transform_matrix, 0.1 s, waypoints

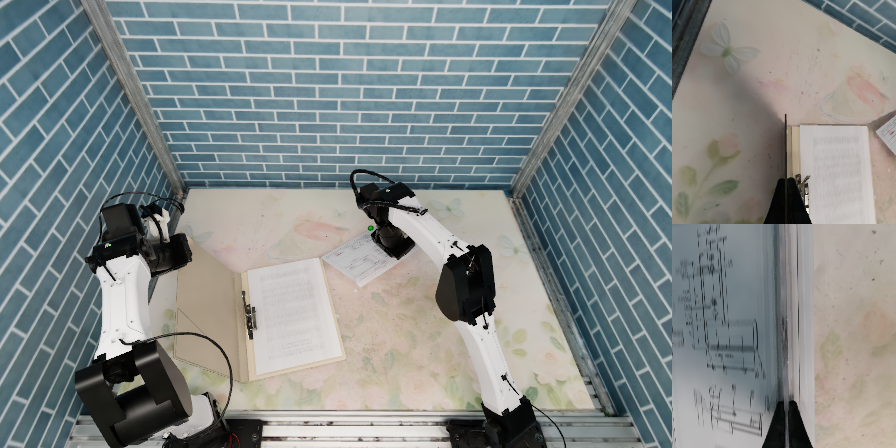R 427 -123 85, 12 -28 -95, -79 -61 9, 2. L 343 391 204, 61 -15 -78, 21 -91 34, 3. Camera -130 55 896, 63 -1 -78, 0 -100 1
right matrix: 0.605 -0.788 0.115 0.427 -0.739 -0.610 -0.285 -0.123 0.295 0.087 -0.952 0.085; gripper: 0.002
left matrix: 0.766 0.210 0.608 0.343 0.373 -0.915 -0.154 0.391 0.524 0.345 -0.779 0.204; gripper: 0.003

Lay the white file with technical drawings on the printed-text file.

right matrix: 0.829 -0.491 0.268 0.397 -0.465 -0.871 -0.160 -0.063 0.311 0.008 -0.950 0.125; gripper: 0.000
left matrix: 0.765 0.216 0.607 0.343 0.378 -0.914 -0.151 0.393 0.522 0.345 -0.780 0.204; gripper: 0.000
